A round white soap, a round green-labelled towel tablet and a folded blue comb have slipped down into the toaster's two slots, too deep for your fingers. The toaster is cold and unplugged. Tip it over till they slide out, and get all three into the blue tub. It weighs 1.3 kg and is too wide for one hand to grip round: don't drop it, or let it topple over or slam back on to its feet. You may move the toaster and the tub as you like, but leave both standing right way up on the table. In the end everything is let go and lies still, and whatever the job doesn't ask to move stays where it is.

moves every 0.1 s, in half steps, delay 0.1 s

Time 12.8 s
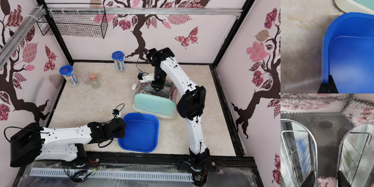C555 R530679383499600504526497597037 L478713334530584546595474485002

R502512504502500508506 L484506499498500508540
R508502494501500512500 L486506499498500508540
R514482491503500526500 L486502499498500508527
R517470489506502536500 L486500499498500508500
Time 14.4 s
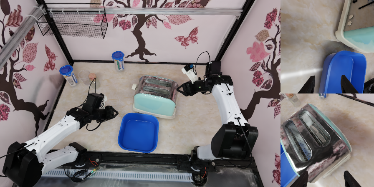C555 R564669373443564551580532550058 L468695351556575534579438506041

R548534491495542594500 L548428573502540420500
R544538492497534592500 L549424581510540419500
R536544494499524586500 L551424585520540423500
R530546496500516582500 L549426587524540427500
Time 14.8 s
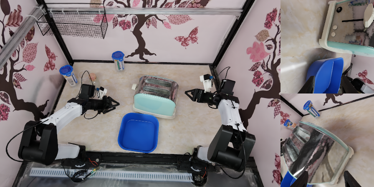C555 R573677370437544564573562529058 L471692362579556524557418506041

R520554499500510574500 L547430586528538434500
R512562499498504568500 L541434586531536440500
R502558502497500558500 L538440576531536448500
R496554504501498552500 L536444568532534454500
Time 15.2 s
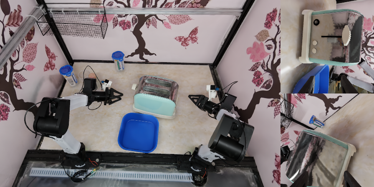C555 R578691370432521570546587519058 L478689378595527514528404494041

R490544505502496542500 L531450554530532462500
R486538501502496534500 L526456545528530468500
R484526499503494526500 L522460529525526475500
R482514495505494520500 L517466519521522481500
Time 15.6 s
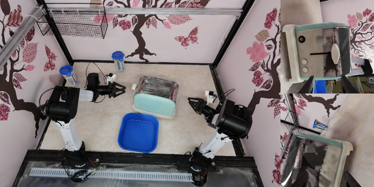C555 R578701373430511571530594515058 L481687388599511507513402483041

R481498489507494512500 L512472505515518487500
R481494485504494508500 L508476500512514491500
R483496481500494506500 L508480496510512495500
R483504479496496506500 L506486494508510498500
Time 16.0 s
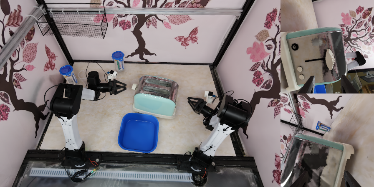C555 R578699374429505570528594521058 L482685389600507504508403479041

R483510479492496506500 L506490494506510498500
R483512479490496507500 L506492494504510498500
R485512485492496506500 L506494494504508498500
R491508490494498504500 L504500496502506500500
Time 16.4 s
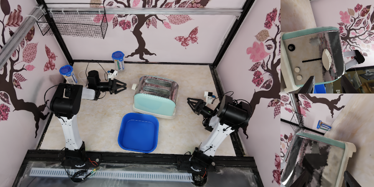C555 R576700372428505569526595519058 L483683389600506501506403477041

R496504494 L502504498
R498504496
hold
L500504500
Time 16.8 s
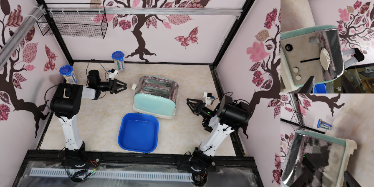C555 R575700372428505569525595519058 L483683389600506500505403475041

hold
hold
hold
hold
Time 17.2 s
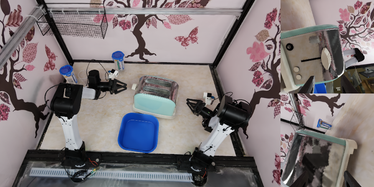C555 R575700372428505569525595518058 L483684389600506500506403476041

hold
R496504500500498500500 L516502505492506498500
R494506500500494500500 L533504512482514497500
R490510501502492498500 L549506509474520495500
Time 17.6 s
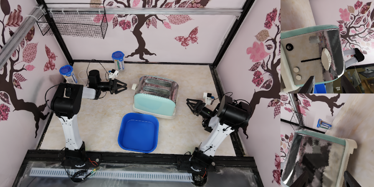C555 R575701371427506569524595518058 L485684390600506497505402478041

R488512503502492498500 L554506503472522496500
R488510505504492498500 L548500493474520497500
R488508505504492496500 L540492494478518499500
R490506507506490496500 L526488495486514499500
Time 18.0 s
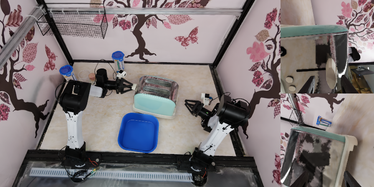C555 R573703371425506566523596517058 L493686390599503487502401490041

R490504507508490496500 L516490495490510499500
R494502506506492496500 L506500496492506500460
R496502504504496498500 L502502496496502500460
R500498504506498498500 L500498500498502500480
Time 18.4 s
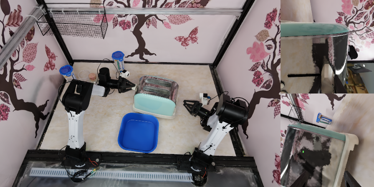C555 R571704371423507563523596518058 L496685390598502482501400494020

R502496504506498498500 L500498500498500500481
R502496504506498498500 L500498500498500500481
R498500508504496498500 L496494496514500497490
R497506510504494498500 L490488493530498494490
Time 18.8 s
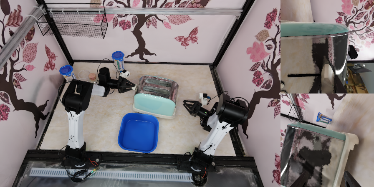C555 R571704371422506563523595519058 L496685390598502482501400494020

R495512512504494498500 L485480475544498492490
R495518510502494498500 L482474459553498487490
R496514506 L482468457555500487490
R496508508504496498500 L483458453559504487490
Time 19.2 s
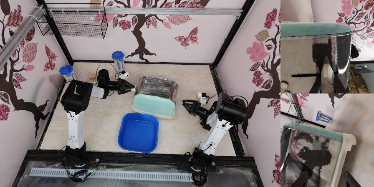C555 R570706373421506561523595521058 L494686387599502485500401488020

R496508506 L484454455557506489490
R496510506502496498500 L483456453555506489490
R498506506 L484460457552506491490
R498504506504496498500 L486468461550506491490
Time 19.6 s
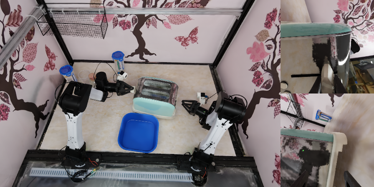C555 R570707374420506560523595521058 L493684383599502485498403477020

R496506504 L486472463546508491490
R496510504500494500500 L486476463544508494490
R496512506 L486476461544508494490
R496510506 L486476463544508494490
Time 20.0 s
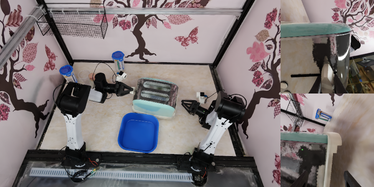C555 R570708375419506558523595522058 L493683380599502485497405470020

R496510502 L486480469538506494490
R498506500 L489484477532506494490
L489484479530506494490
L491484478530506494490
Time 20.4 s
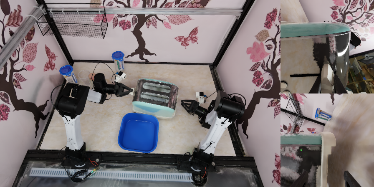C555 R569709375419506558523595522058 L492682379599502485497406466020

L491484478530506494490
L493484480528506494490
L495486486522506495490
L496486492518506497490
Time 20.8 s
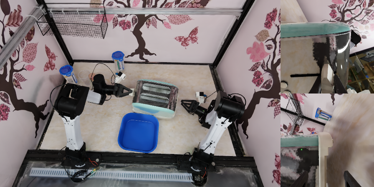C555 R569709375418506557523595523058 L492682376599502483495409460020

L498488498514504497490
L498492502508500498490
L500492506
L500494508
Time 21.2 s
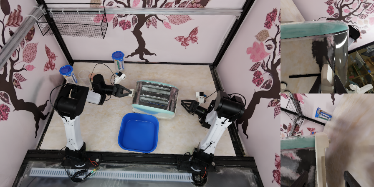C555 R569709375418506557523595523058 L491681374598502480492411455020

L501496510
L501498510
R490500509500492500500 L501496510
R481502519500486500500 L501498510
R481502517500488500500 L501498510
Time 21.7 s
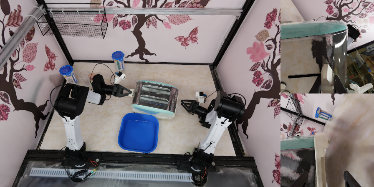C555 R569709377417506555523594524058 L491681374598501480492411455020

R476504509498486500500 L501496510
R476504503496488502500 L500498508
R482502503498490502500 L500496508
R482500503498490500500 L500498508
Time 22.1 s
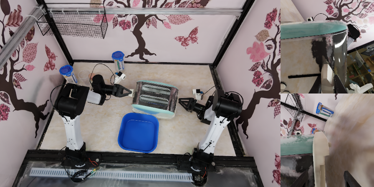C555 R565709379413506549521594526058 L491681374598501480492411455020

R484502501498490500500 L500498508
R482500503498490500500 L500498508
R484496501500492500500 L500498508
R484494501500492498500 L500498508
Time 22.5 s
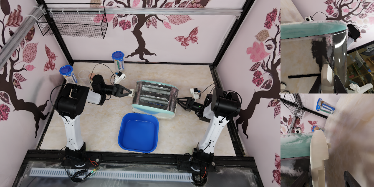C555 R563710379411507546520595525058 L491681375598501480492411455020

R484492501502494498500 L500498506
R484490503502494498500 L500498506
R486490501502496498460 L500498506
R486490501502496498460 L500498504
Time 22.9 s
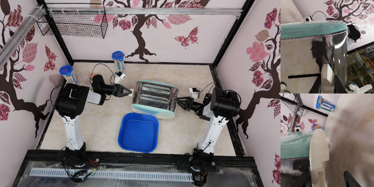C555 R562710380410507543519595525040 L491681375598501481493410457020

R490490501502498498460 L500496504
R494496500500502496469 L502496500506502500490
R494496500500502496469 L502496500506502500490
R494496500500502496469 L502496500506502500490
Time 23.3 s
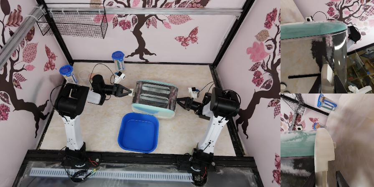C555 R561710380409506542519595526032 L491681376598501482493410458020

R494496500 L502496498506500500490
R494496500 L502496498506500500490
R494494500 L502496498506500500490
R494494500 L502496498
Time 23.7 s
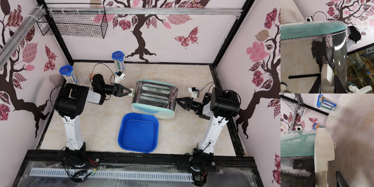C555 R561710380410507542519595526032 L491681376598502482493410457020

R494494500 L502496498
R494496500 L502496498
R494496500 L502496498
R494494500 L502496498
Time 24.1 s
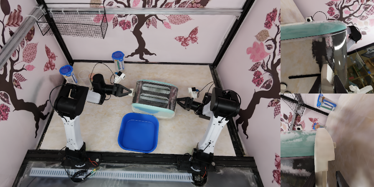C555 R561710380410507542519595526032 L491681376598502482493410456020

R494496500 L502496498
R494496500
R494496500
R494496500
R502456502508502496490 L502470500492498500490
R512416503514504495490 L504444498480498503490
R514390507528500490490 L504430492496500502490
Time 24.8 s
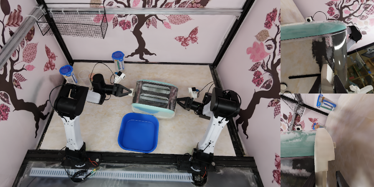C555 R561708380410508543521594526033 L491679375598502482493411455020

R515378511541494488490 L503426486510504499490
R509388512549490485490 L503448482520504499490
R502400508553488485490 L501468478524504499490
R490406501555486485490 L492478472524504499490
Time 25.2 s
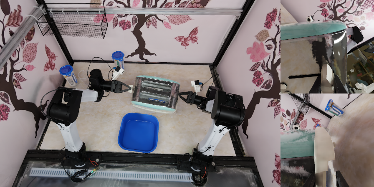C555 R562694382410506543527586543032 L491669373598503481491422439020

R480402497559482483490 L486478467528502496490
R470400498563480483490 L480486461532500496490
R462400496565478480490 L475494453534498496490
R460408492561476483490 L475504453530498496490
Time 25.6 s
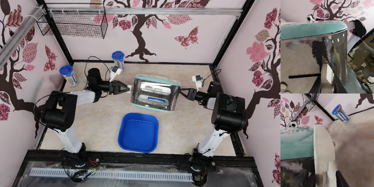C555 R560685384409505540532572562032 L488666368598504483489440421020

R461414488557478485490 L478508459524498497490
R467422488551480489490 L482512467518498499490
R475432487540482494490 L489510477
R475432487536484494490 L491508480502500500490
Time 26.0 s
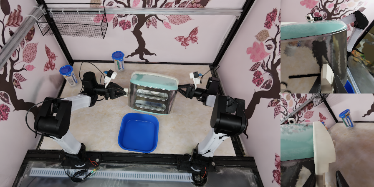C555 R557680384407505537533556576032 L485666364599504486490457410020

R475432485534484496490 L491508482498500500490
R475432485532484496490 L489508481498500500490
R475430485532482496490 L489506483498500500490
R475430485532482496490 L489506483498500500490
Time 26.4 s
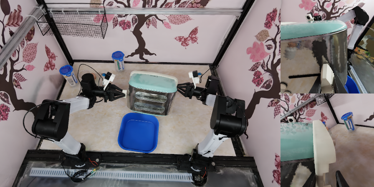C555 R556677384407505535533549581032 L483666362599505488490465407020

R475430485532482496490 L489506483496500500490
R477434483528484498490 L491506482494500500490
R481438483524486501490 L495506484488502503490
R483442483520486501490 L497506488484502503490
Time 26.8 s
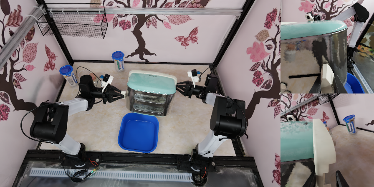C555 R554675384406505534532542585032 L482667360599505489491472404020

R485444485518486501490 L500506492482502503490
R487446485516488503490 L500506494480502501490
R487446487514488503490 L500506496478502501490
R487450487514488503490 L498506496476502501490
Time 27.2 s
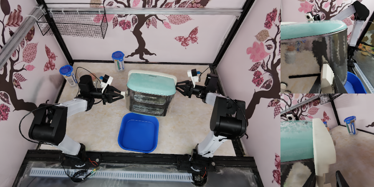C555 R554674384406505533533539586032 L482666360599505490491475404020

R487456487512488503490 L500508496474502503490
R487460487510488503490 L500510496472502504490
R487460487510488503490 L500510496472502504490
R489460487508488504490 L500510496472502504490
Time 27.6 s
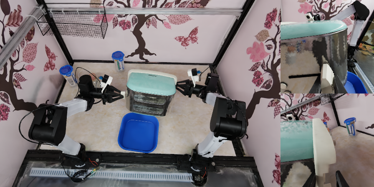C555 R554673384406505533533538586032 L482666360599505490491476403020

R489464487508488504490 L500512498472502504490
R491466486506488506490 L500512498470502504490
R491470484506488506490 L502514498470502504490
R493472484506488506490 L502514498470502504490
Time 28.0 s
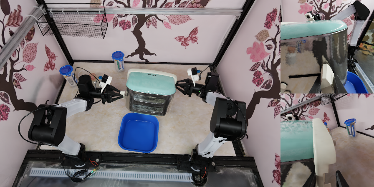C555 R553672384406505533533537587032 L481665360599505490492478403020

R493472484506488506490 L502514498470502504490
R475458481520482501490 L488518493486498503490
R455442480536476498490 L473522489502492500490
R439430477550470495490 L459528488516488501490
R430428472560466493490 L455530488526484501490
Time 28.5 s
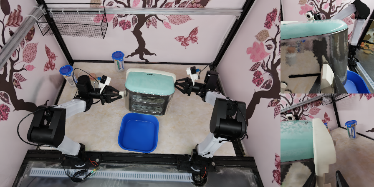C555 R550668385405505531531529590032 L478666359600505494494485401020

R432432464562464495490 L454528495530482502490
R430438458564460496490 L454524497534480502490
R440450459558464499490 L460520500526482503490
R452460463550466501490 L466520502520486501490
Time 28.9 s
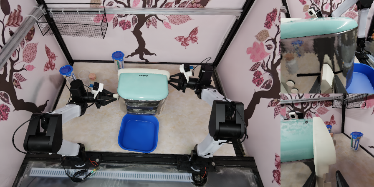C555 R541661385403504524524507597032 L472668358600505503502507400020

R462466466544470502490 L472518502514488501490
R466468468542472502490 L474516499510490501490
R464468468544472502490 L471512492512490501490
R466470468544472502490 L473510485514490501490
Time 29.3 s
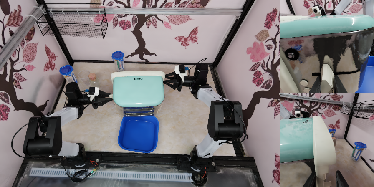C555 R534658383401503516516489598032 L467669359599505512510524404020

R470474470542474502490 L477514481510494501490
R478480471534478502490 L483514485504496500490
R486484469530480502490 L489514489502498500490
R490488464528482502490 L493514488500500500490
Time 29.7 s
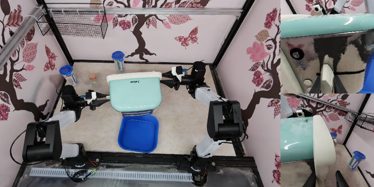C555 R530654382401501511511472595032 L464669358598505518515541410020

R492490458528484502490 L497514488500502500490
R493494454528486502490 L499516488500502500490
R493496454526486501490 L499516488498502500490
R494498462518486501490 L499514490490502499490
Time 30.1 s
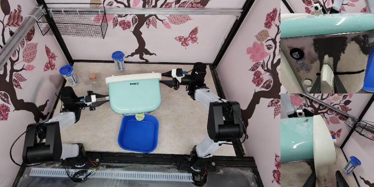C555 R529652379401499511510460591032 L463669357598504519514551415020

R492502468512486499490 L500514492484502499490
R492508470506486500490 L498516492480504497490
R492510472502486500490 L498518494476504497490
R493512474500488500490 L498516494476504495490
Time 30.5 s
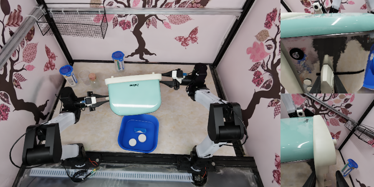C555 R529650379401499510510456589032 L463669357598505520514555418020

R493510474500488500490 L498514494476504495490
R493506476502488500490 L500510496478504495490
R495506478502488500490 L500510496480502497490
R495504480504488500490 L500508498484502497490
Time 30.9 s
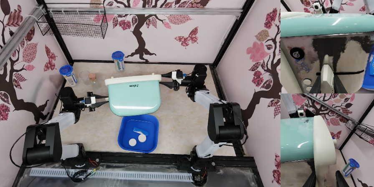C555 R529652378400499510510458590032 L463670357598505518514551415020

R495502480506488500490 L500508498488500499490
R495500480508488500490 L500506500488500499490
R495500480508488500490 L502506500488500499490
R495500482506488500490 L502506500488500499490
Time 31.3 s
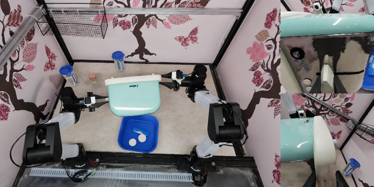C555 R529652378400499510509458590032 L463670356598505518513550414020

R495498482506488500490 L502504500490500499490
R495498482506488500490 L500504500490500499490
R494502496490488499490 L502500506474500495490
R491504513474488499490 L505496512458502492490
R495512524460488500490 L507496516443504491490
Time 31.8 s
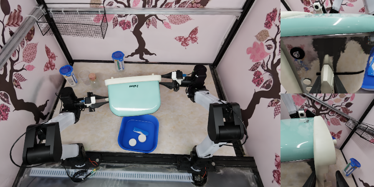C555 R529652378400499510509460591032 L463670356598505518513548413020

R498518532452490501490 L507498520435504490490
R504528534446492501490 L513500509429504490490
R508532532440494501490 L518504499425506490490
R512536535438496503490 L522500495425508490490
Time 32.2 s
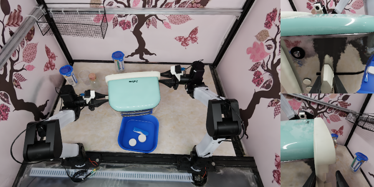C555 R529655383400501509509483598032 L463669358599505516514523404020

R518538541438498503490 L524498495425510492490
R520542545438500503490 L524492495425510492490
R523542549438502503490 L524488495427512492490
R525544549438504505490 L524482495427512490490
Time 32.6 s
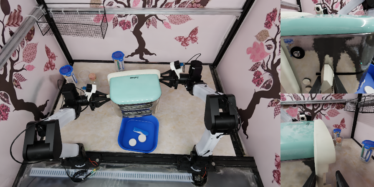C555 R530661388400502510510512599032 L465669359599506514514494401020

R525548547438504505490 L522480499429512490490
R522552543438504505490 L519482511429510490490
R520550543440502505490 L517486525431510492490
R518550539442502507490 L516488537433508492490
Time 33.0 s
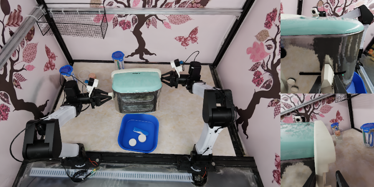C555 R533670394401504514514541590032 L467666360600505508510463408020

R516548533444500509490 L514492543436504494490
R513548525444498509490 L515496547438502493490
R513544523447498511490 L515496547440500495490
R517546521449500511490 L517500547442500495490
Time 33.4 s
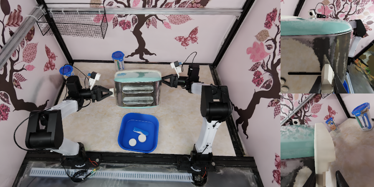C555 R535681399402506517517566573032 L467666366600504505507436423020

R519552519449500511490 L519506547442498495490
R517558515449502511490 L518516545444498495490
R517564513449504511490 L518522545444496495490
R515544511464502508490 L516514533460496496490
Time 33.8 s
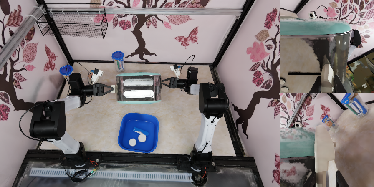C555 R536690400402507518515584552032 L468668373600503505506417444020

R514542499466504508490 L515512523462494496490
R516538493468504508490 L515510517464494496490
R516540491468506506490 L517512517464494496490
R516542501472504506490 L515520521468494498490
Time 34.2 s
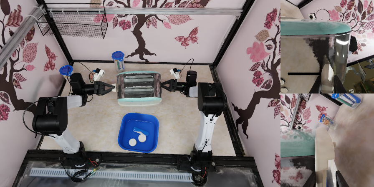C555 R536696398402507518514592537032 L468669376600502506505409459020

R517538509476504503490 L515524523474494499490
R517534513482504503490 L515524523478496501490
R517530515484504501490 L515522523482496501490
R517528517486502501490 L515520523482496501490
